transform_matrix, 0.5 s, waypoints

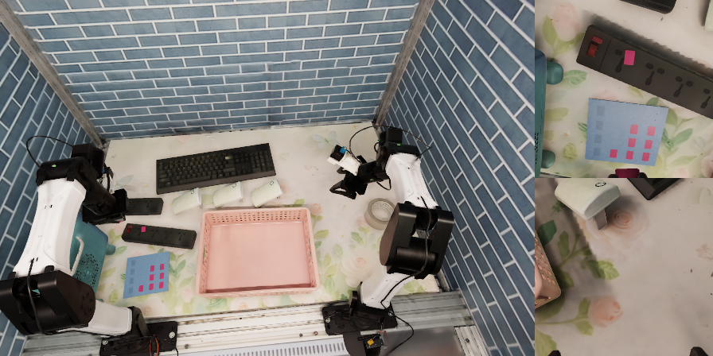R 361 -297 161, 33 58 -75, 87 -50 0, 73. L 272 330 198, 9 1 -100, 21 -98 1, 11. Camera -119 -46 904, 57 -4 -82, -9 -100 -1
right matrix: 0.373 0.868 0.329 0.361 0.646 -0.497 0.579 -0.297 0.666 -0.003 -0.746 0.161; gripper: 0.073
left matrix: 0.973 0.215 0.090 0.272 0.215 -0.977 0.010 0.330 0.090 0.009 -0.996 0.198; gripper: 0.011

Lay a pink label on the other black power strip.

right matrix: 0.372 0.868 0.329 0.361 0.646 -0.496 0.580 -0.297 0.667 -0.004 -0.745 0.161
left matrix: 0.959 0.268 0.096 0.340 0.266 -0.963 0.033 0.401 0.101 -0.006 -0.995 0.214; gripper: 0.008
